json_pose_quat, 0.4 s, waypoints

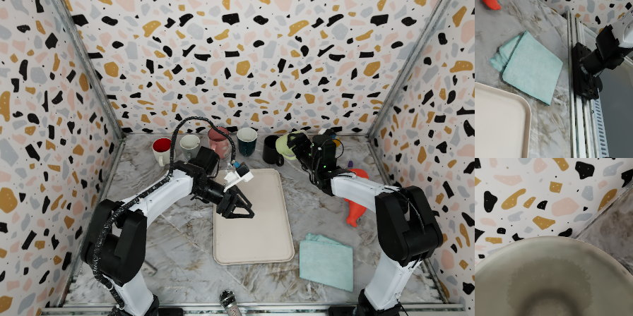R 524 -162 189, 91 22 -35, -16 -59 -79, 81. L 254 20 203, -26 -88 -39, -80 -3 60, 63. Camera -120 64 882, 64 -2 -77, -1 -100 1
{"right": {"position": [0.524, -0.162, 0.189], "rotation": [0.331, -0.761, 0.308, -0.465], "gripper": 0.081}, "left": {"position": [0.254, 0.020, 0.203], "rotation": [0.530, 0.699, -0.454, 0.155], "gripper": 0.063}}

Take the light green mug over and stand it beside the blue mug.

{"right": {"position": [0.536, -0.185, 0.192], "rotation": [0.211, -0.832, 0.211, -0.467], "gripper": 0.040}, "left": {"position": [0.185, 0.029, 0.172], "rotation": [0.454, 0.634, -0.615, 0.118], "gripper": 0.069}}
